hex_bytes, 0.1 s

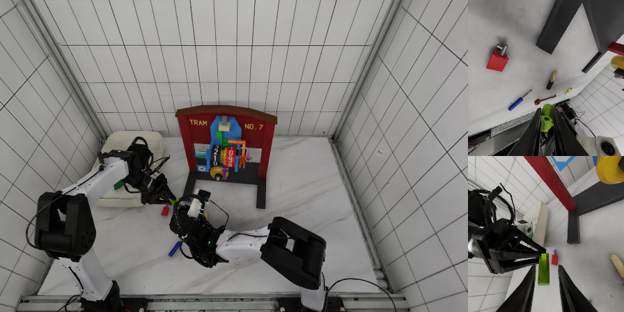R -179 749 405, -45 34 83, 71 70 9, 31. L -221 763 439, 59 80 -7, 74 -51 44, 17. Camera 880, 0 76 64, 100 0 0

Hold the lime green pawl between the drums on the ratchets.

7FD804811800800800ABD800800800800800800FFF
